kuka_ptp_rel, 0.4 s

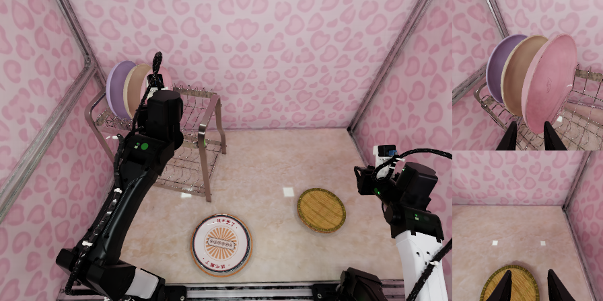R joints -19 49 52 -30 -18 -8, 298 -354 287, 90 1 -45, 1 -100 -1, 35. L joints -22 84 101 -36 -49 1, 405 282 459, 85 48 -22, 42 -87 -25, 31. Camera -116 64 895, 64 0 -77, -1 -100 -1

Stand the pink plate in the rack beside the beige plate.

R: GRIP(36.6)
L: PTP_REL {A1 5.44, A2 -19.53, A3 -22.68, A4 3.85, A5 16.68, A6 -1.55}
L: GRIP(39.7)
